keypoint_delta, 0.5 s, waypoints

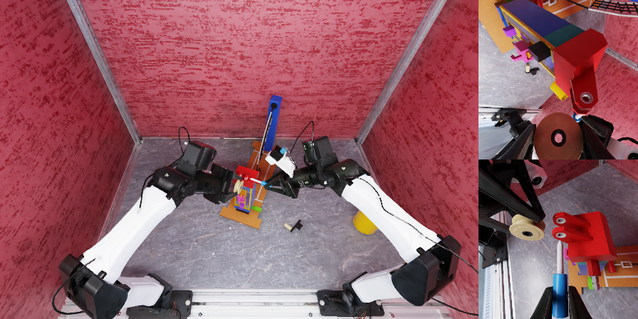R 101 616 408, -80 59 16, 35 23 91, 13. L -5 609 400, 68 65 34, 28 -66 70, 44. Camera 893, 1 77 64, 100 -1 0

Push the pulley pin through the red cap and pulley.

R500500500505503512495497488 L500490500491521475516464538
